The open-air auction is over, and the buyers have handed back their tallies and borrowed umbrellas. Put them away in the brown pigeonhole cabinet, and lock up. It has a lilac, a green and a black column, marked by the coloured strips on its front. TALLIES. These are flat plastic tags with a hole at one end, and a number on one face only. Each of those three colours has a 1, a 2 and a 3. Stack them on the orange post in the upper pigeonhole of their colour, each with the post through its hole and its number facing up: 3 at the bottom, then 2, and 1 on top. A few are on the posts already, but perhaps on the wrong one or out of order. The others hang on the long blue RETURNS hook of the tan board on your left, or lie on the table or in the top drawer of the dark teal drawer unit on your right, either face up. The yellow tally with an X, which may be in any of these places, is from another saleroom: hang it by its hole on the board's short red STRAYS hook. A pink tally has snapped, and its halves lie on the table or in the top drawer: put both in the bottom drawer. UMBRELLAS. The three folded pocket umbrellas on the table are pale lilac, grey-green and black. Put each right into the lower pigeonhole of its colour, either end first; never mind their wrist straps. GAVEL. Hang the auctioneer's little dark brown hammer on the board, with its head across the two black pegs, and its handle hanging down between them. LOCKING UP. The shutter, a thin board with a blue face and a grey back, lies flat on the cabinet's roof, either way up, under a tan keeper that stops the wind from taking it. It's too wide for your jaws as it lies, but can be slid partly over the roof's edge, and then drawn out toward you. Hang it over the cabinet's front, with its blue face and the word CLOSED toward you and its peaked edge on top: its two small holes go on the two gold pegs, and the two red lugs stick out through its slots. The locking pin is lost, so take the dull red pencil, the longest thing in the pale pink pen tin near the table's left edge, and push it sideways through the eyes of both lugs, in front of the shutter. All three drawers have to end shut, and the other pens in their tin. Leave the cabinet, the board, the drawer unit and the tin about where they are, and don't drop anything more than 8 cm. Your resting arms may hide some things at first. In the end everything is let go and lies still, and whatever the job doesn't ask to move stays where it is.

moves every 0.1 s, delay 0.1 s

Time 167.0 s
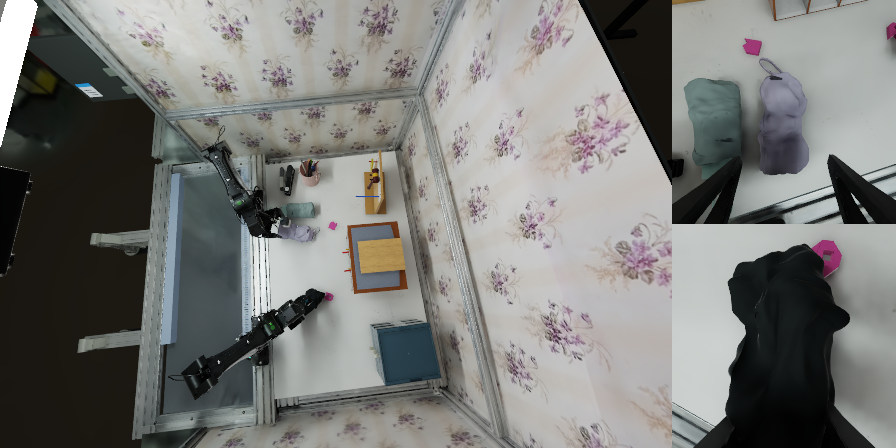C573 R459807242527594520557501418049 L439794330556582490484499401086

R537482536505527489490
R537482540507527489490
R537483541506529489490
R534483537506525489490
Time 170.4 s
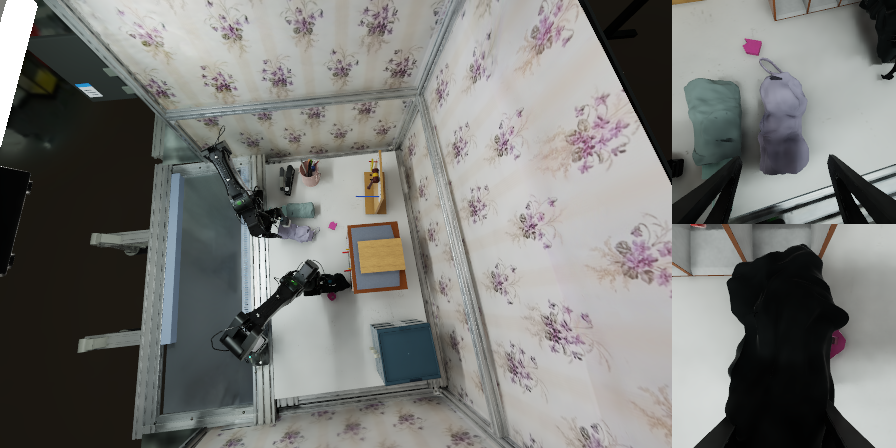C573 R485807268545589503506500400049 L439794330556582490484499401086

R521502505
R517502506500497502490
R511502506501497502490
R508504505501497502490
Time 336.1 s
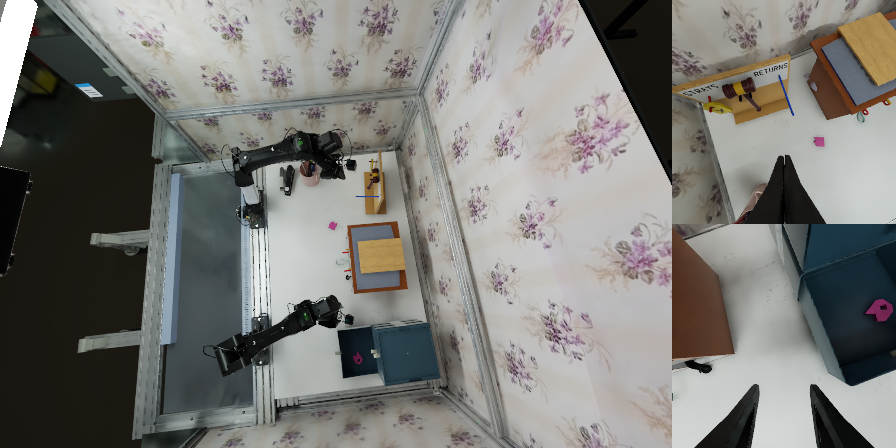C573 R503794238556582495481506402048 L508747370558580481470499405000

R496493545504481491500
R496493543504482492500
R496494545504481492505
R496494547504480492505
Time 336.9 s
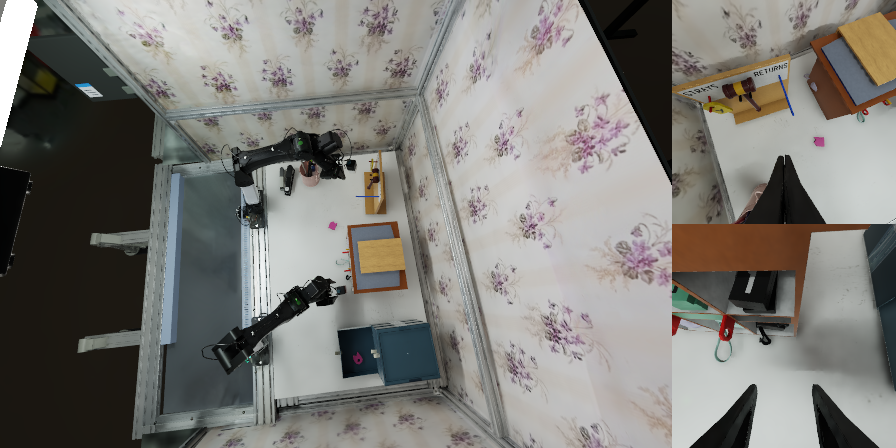C573 R498795263561577518518509402052 L508747370558580481470499405000

R496499547503480494500
R498496550504479493500
R500494549504480492500
R502490553505480492500
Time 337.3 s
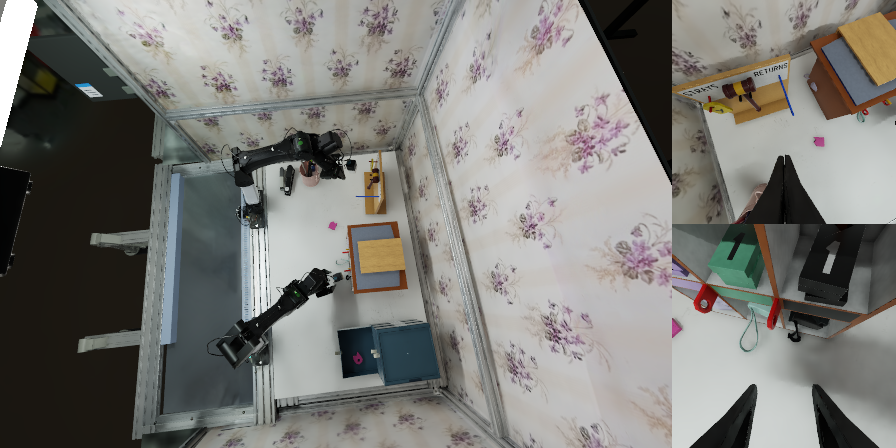C573 R495799274557577528536507407052 L508747370558580481470499405000

R503487556506479491500
R503487553507480491500
R501488553506479492505
R500489554506478492505
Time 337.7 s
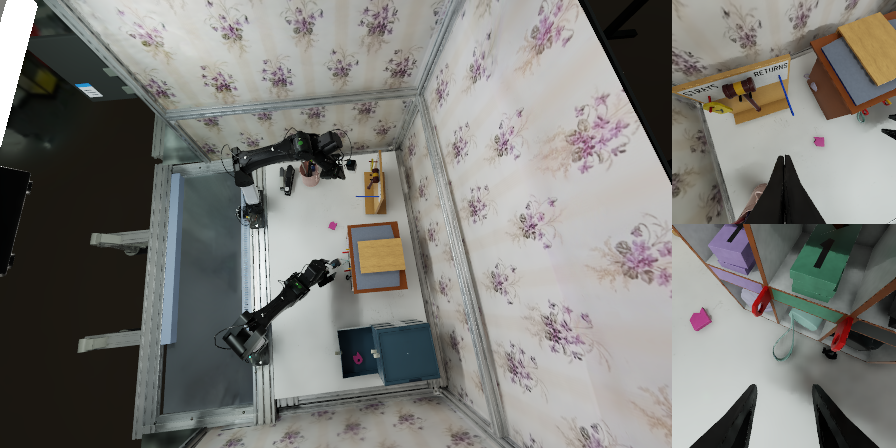C573 R494800287554574539552507415053 L508747370558580481470499405000

R501488553506480492500
R500489554506479492500
R499490555506478493500
R499489552506479493500
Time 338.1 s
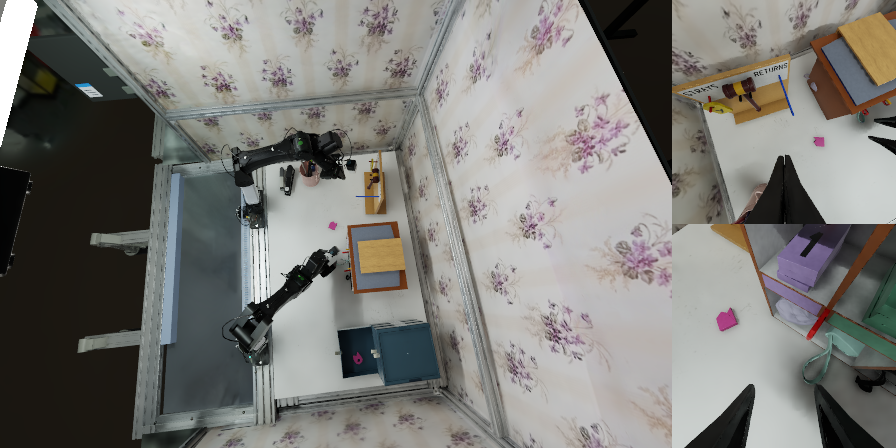C573 R494800300549572549567505426057 L508747370558580481470499405000

R498490553506478493500
R497490555506477493500
R497491552506478493500
R496491551506478493505
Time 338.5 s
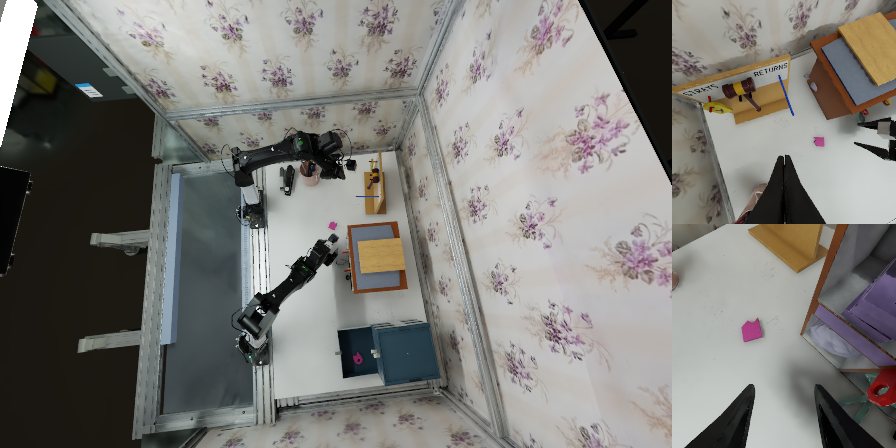C573 R494801315540569560581504442057 L508747370558580481470499405000

R495492547505479494505
R496491544505481494500
R495493537504483495500
R494500527503487497500
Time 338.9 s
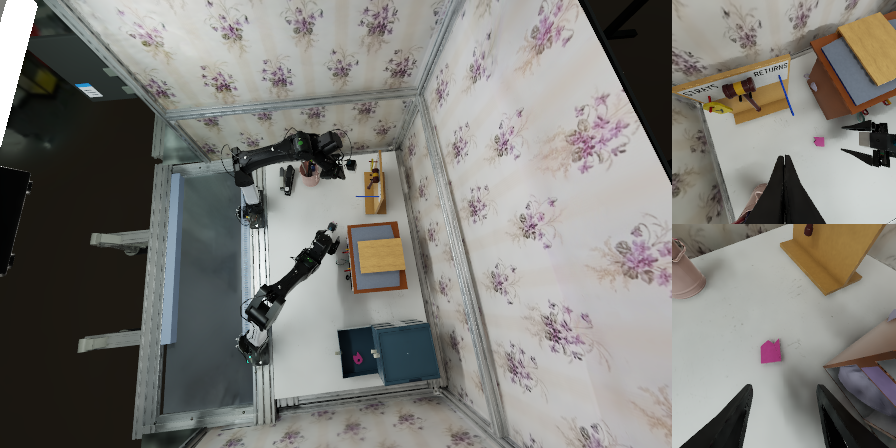C573 R495800327533566567589501455061 L508747370558580481470499405000

R495505520502490498500
R496507516502493499500
R497505515503494499500
R497501516503495498500
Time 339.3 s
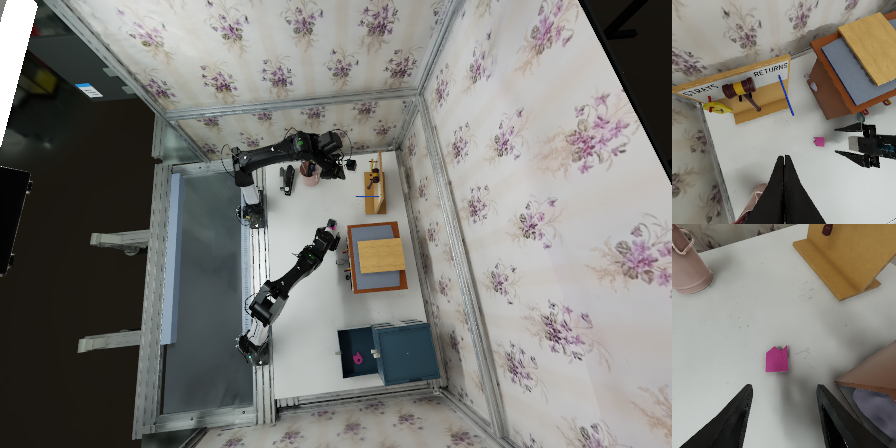C573 R494804329530567568591501460061 L508747370558580481470499405000

R498499517504495498500
R499498518505495497500
R499499517505495498500
R499497515505496498500
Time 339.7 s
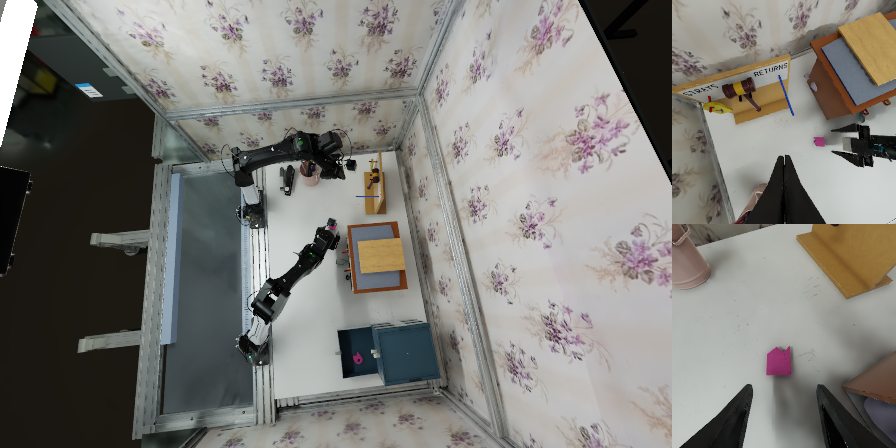C573 R494807331528568568592501461061 L508747370558580481470499405000

R499493514505496497500
R499490513505496497500
R500489513505496497500
R500489513505496497500
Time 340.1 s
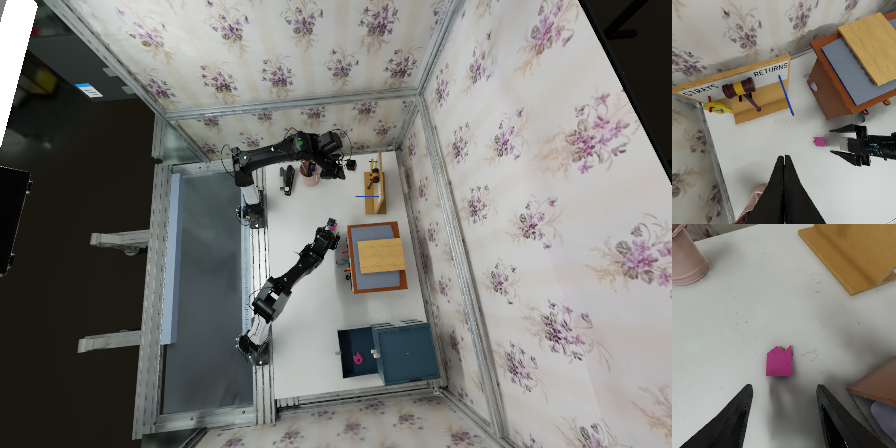C573 R494808331528568568592500461061 L508747370558580481470499405000

R499490513505496497500
R499492511505497498500
R498496507503498499500
R499499504
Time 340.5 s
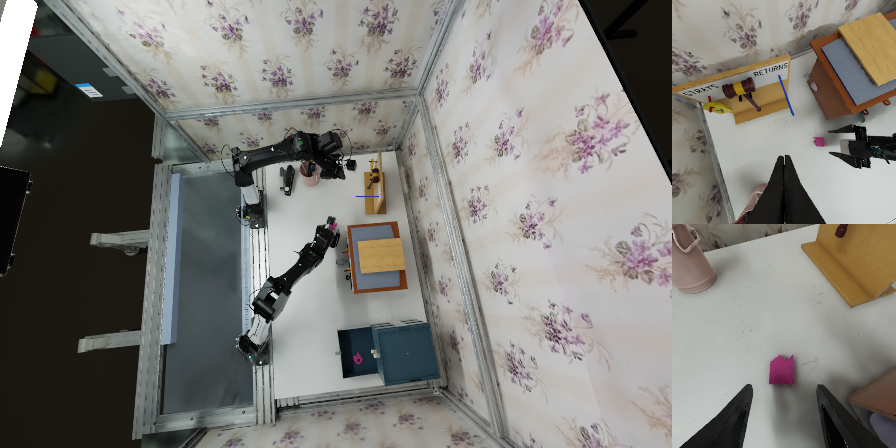C573 R494805334528565571593500464061 L508747370558580481470499405000

hold
hold
hold
hold
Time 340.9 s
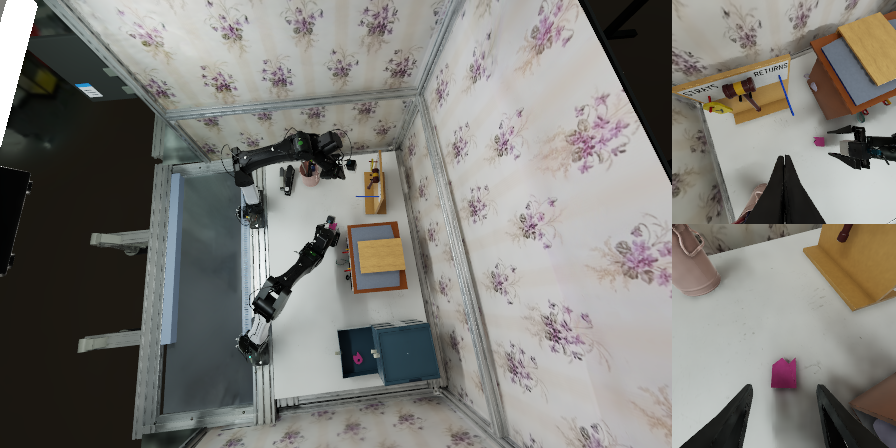C573 R494805335527564572593500464061 L508747370558580481470499405000

hold
R501507502
R502513504
R502517505
R501517504
R501510503
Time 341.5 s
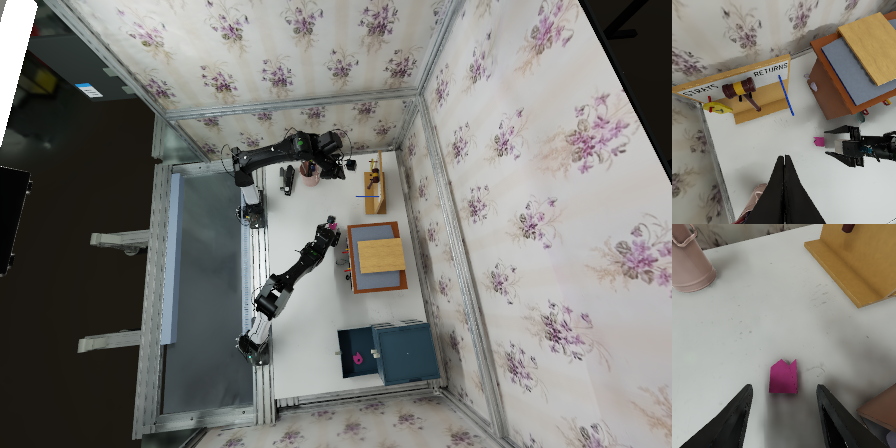C573 R494809336527565572594500465061 L508747370558580481470499405000

R502505504
R503503505
R503505505
R502508503
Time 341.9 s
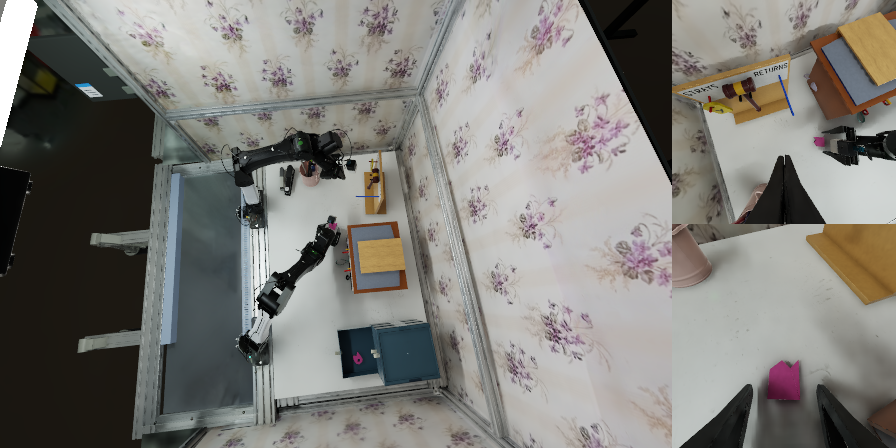C573 R495812337527564572594500465061 L508747370558580481470499405000

R502509502
R501506501
R501502501
hold
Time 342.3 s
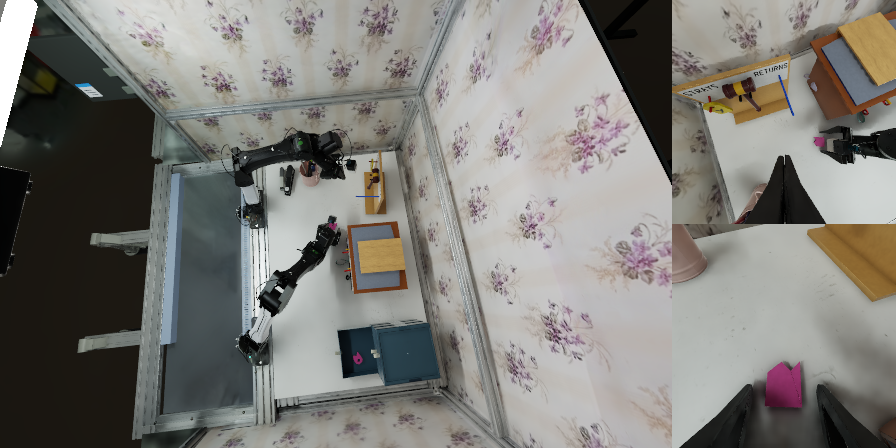C573 R495815338527564572594500465061 L508747370558580481470499405000

hold
hold
R501500500500502500461
R501500500500501500461
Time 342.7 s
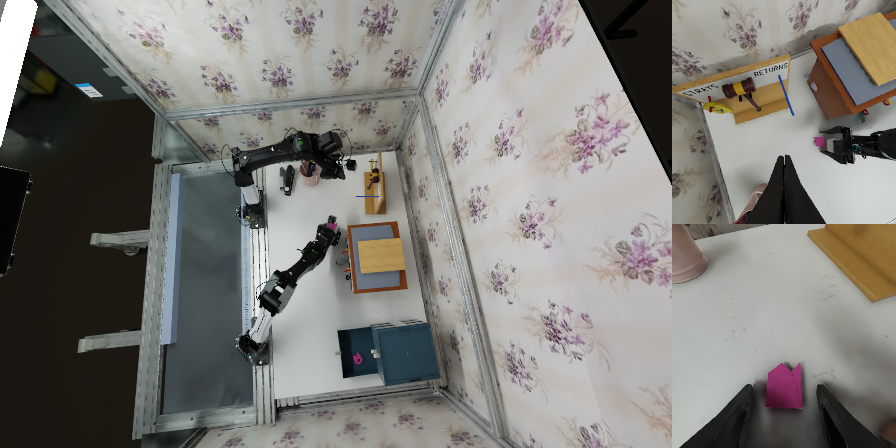C573 R495814338527564572594500465044 L508747370558580481470499405000

R501500500500501500478
R502500499500501500490
R502500499500501500490
R502500499500501500489
R501484491
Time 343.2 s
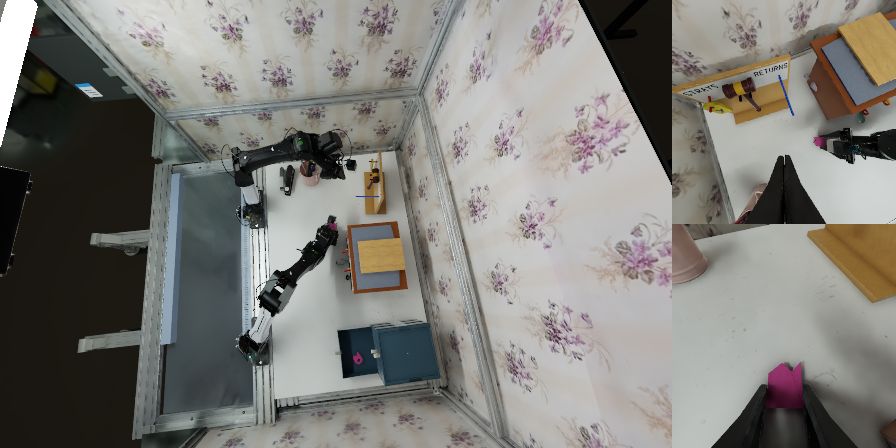C573 R495814338527564572594500465033 L508747370558580481470499405000

R500467483499501501490
R499466469497501501490
R498466457497500501490
R500475448496500501490
